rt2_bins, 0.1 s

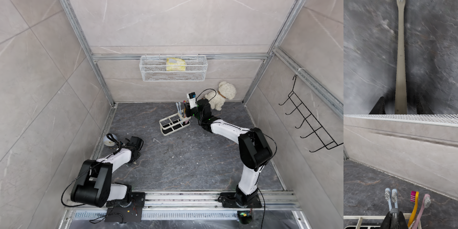R 502 -31 228, 83 49 -27, 50 -87 -3, 9. L 229 327 15, 27 32 -91, 76 -65 0, 33. Camera -135 56 877, 65 1 -76, 0 -100 -1

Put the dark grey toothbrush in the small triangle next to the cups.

0 129 128 126 128 129 128 255 128 128 128 128 128 128 165
